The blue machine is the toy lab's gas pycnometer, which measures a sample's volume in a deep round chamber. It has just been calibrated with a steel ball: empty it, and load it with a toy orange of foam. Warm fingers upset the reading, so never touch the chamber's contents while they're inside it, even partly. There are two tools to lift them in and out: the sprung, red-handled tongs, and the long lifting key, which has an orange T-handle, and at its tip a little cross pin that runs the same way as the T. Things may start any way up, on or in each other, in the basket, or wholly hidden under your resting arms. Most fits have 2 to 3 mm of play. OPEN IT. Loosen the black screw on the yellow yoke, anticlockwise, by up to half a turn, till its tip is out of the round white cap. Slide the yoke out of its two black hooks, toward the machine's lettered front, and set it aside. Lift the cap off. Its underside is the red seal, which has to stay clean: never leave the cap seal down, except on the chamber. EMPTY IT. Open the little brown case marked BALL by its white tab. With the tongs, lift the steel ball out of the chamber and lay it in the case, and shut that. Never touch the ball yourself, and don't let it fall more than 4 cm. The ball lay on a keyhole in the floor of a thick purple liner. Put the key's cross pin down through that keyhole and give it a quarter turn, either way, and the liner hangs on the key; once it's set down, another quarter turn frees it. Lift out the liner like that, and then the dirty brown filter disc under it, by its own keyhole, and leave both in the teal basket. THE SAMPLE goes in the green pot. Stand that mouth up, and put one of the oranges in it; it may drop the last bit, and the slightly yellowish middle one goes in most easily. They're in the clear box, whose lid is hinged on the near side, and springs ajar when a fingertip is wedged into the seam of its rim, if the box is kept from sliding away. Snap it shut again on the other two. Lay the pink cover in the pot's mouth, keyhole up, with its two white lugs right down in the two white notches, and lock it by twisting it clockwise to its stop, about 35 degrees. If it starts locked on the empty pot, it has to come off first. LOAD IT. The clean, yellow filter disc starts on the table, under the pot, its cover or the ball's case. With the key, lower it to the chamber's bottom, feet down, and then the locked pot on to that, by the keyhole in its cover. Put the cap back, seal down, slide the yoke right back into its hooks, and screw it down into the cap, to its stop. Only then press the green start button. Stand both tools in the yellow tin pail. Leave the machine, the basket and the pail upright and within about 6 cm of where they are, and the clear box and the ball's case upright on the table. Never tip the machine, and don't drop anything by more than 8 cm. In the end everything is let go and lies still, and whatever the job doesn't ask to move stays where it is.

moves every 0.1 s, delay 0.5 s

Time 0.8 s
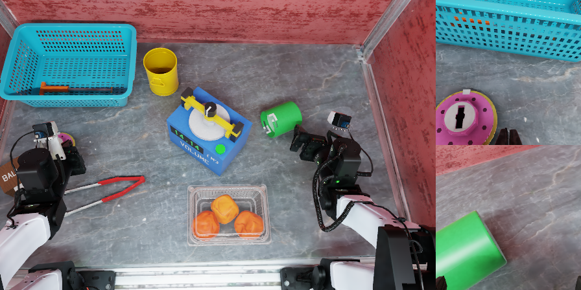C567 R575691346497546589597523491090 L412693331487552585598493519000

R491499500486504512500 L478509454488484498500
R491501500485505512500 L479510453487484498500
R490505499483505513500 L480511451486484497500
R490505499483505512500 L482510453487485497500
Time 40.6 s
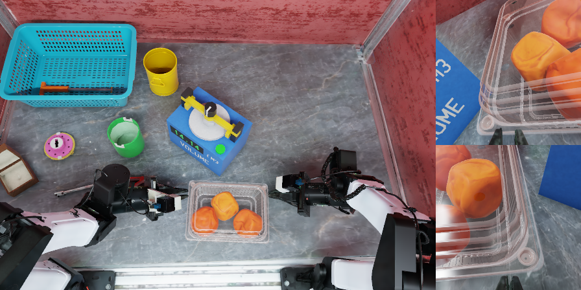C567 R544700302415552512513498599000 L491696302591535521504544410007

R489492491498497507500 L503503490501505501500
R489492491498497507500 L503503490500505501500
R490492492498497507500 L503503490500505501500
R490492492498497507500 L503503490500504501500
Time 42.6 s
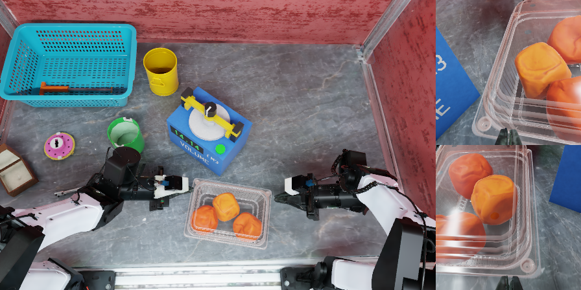C567 R548691298413549508511502599000 L495694303590542507503509400000

R506497502502500497500 L494474470494500502500
R505498503502500497500 L493478472495499502500
R505499502502500497500 L493484477496498503500
R504501500 L493489481497497503500
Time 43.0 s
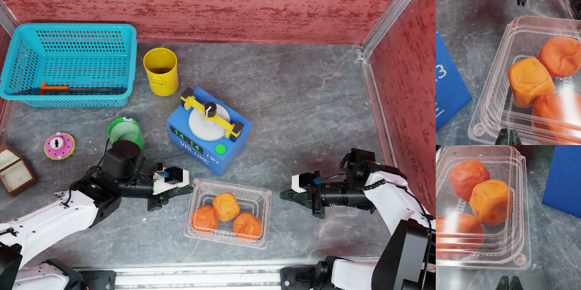C567 R549689298413549509511501599000 L494685300590543504503502400000

R503502499 L493494484497497503500
R501502499 L493496486497497503500
L493498486497497503500
L493500486497497503500
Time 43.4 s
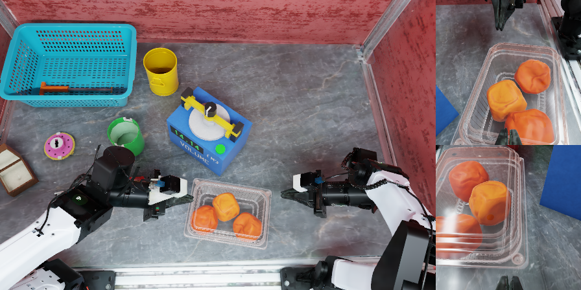C567 R550688299414549511512499599000 L494674290591541501501502400000

L493502488497497503500
L493505491497497503500
L493508495497497503500
L493510497497498503500
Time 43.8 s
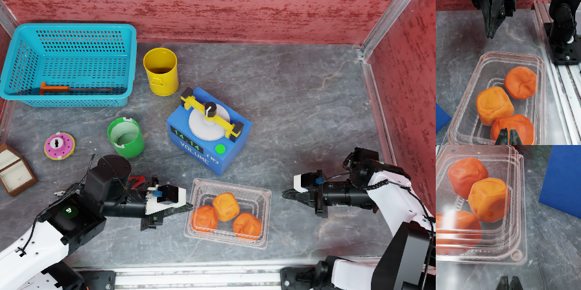C567 R551689299414551510511499599000 L495671286591541502501502400000

L488512499497498503500
L484513501497498503500
L479513502497498503500
L477513501498499503500
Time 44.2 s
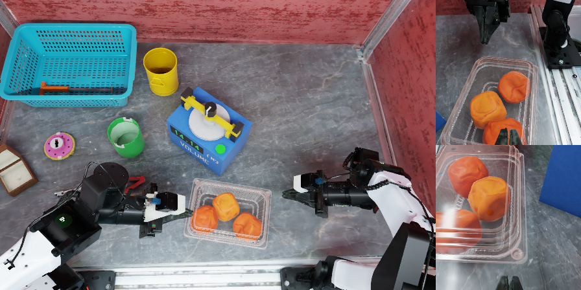C567 R551689299415551510511499599000 L495668283592540502501503400000

L479513498498501503500
L482513495498502503500
L484513494497503502500
L485511495498502502500
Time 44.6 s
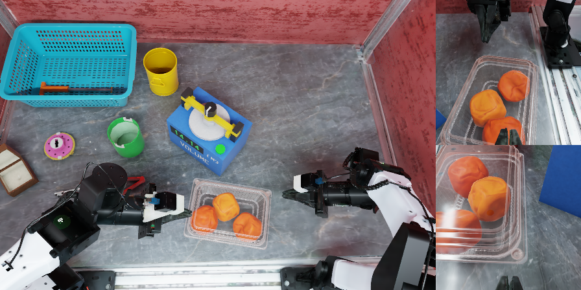C567 R551689299415551510511499599000 L492668284591541504504502400000

L485510496498502502500
L485509496
L488508495
L491506494
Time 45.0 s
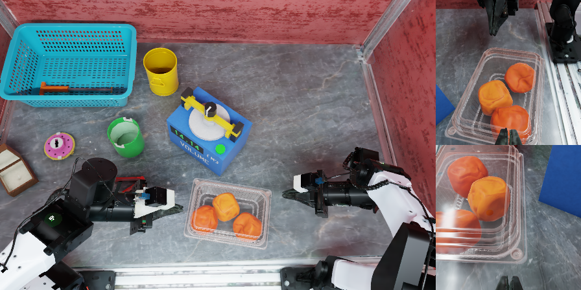C567 R551689299415551511511499599000 L489669286591541505504502400000

L494505494
L494504495
L494504496
L494504496
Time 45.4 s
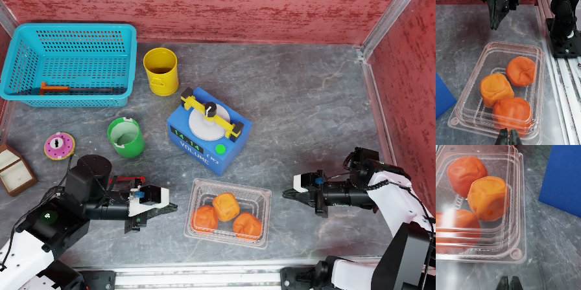C567 R551689299415551511512499599000 L486671286590542504504501400000

L495503496
L497503496
L498503497
L499503498
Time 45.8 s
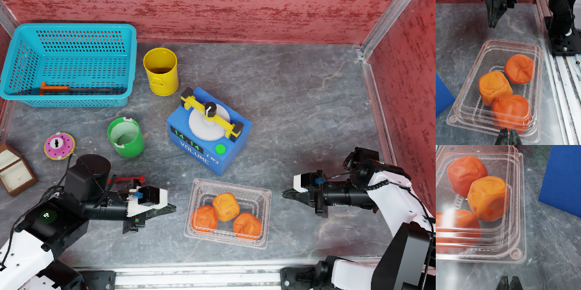C567 R551689299415551511512499599000 L485671286590543503503501400000

L499503499
L500502500
hold
hold
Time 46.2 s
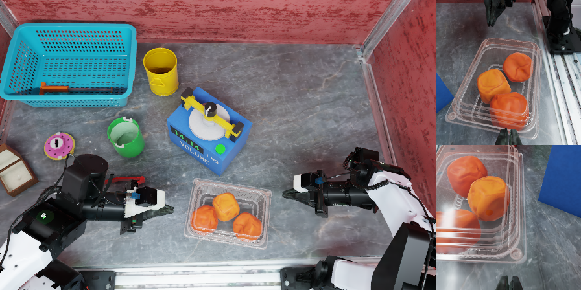C567 R551689299415551511512499599000 L484671285590543502502501400000

hold
R501504501501501500500 L502504505503502499514
R501507503502502500500 L503507509505505498508
R500513501502504500500 L504517519505507498506
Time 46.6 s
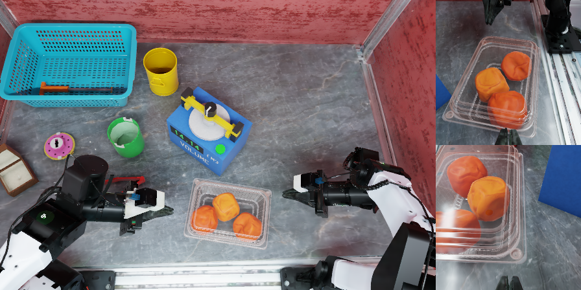C567 R551689299415551511512499599000 L484671285590543502502500400000

R499517499501506501500 L504524525506508498500
R499514500501505501500 L504519521506507497500
R500514501501506501500 L505517522506508497500
R500514502501506502500 L506516525506508496500
R500513500501506502500 L506516525504507497500
R498511501501505502500 L507515528505507497500
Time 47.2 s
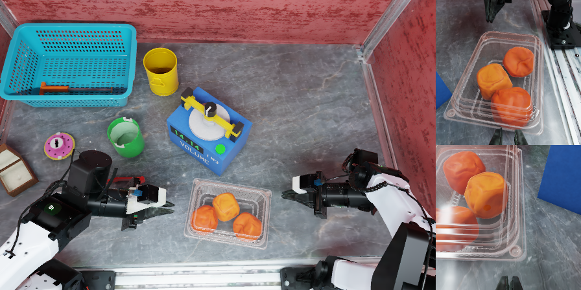C567 R551693298415552513514498599000 L484680290590544498498498400007

R497508502501505502500 L508513529506508496500
R496506502501504502500 L508512527505507496500
R494503502500503502500 L509513521505506497500
R492500503 L511511515505505497500
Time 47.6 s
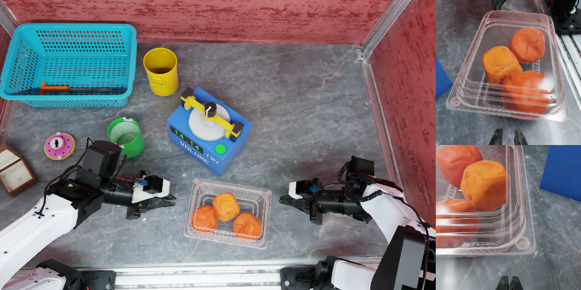C567 R550697297416552516518499598000 L484689295589545493494496400007

R491499502 L512509513504505497500
R491499502 L513507510503503497500
R491499501 L514504507503502497500
R491499501 L514501504503502497500
